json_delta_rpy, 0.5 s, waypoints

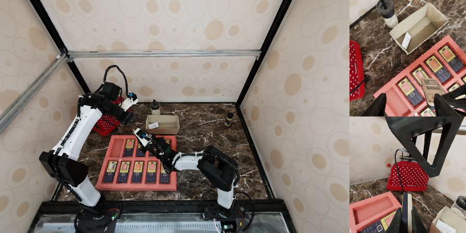R 310 130 213, 66 75 -3, 74 -64 19, 14. L 379 171 270, 38 -30 -87, -64 -77 -1, 64. Camera -129 -55 885, 64 -1 -77, -1 -100 0

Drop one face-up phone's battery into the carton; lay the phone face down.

{"right": {"position": {"x": -4.0, "y": 2.1, "z": 7.5}, "rotation": {"roll": -54.6, "pitch": -44.1, "yaw": 25.4}, "grip": 0.00}, "left": {"position": {"x": -23.3, "y": -30.0, "z": -5.6}, "rotation": {"roll": -0.1, "pitch": 0.3, "yaw": -0.1}}}
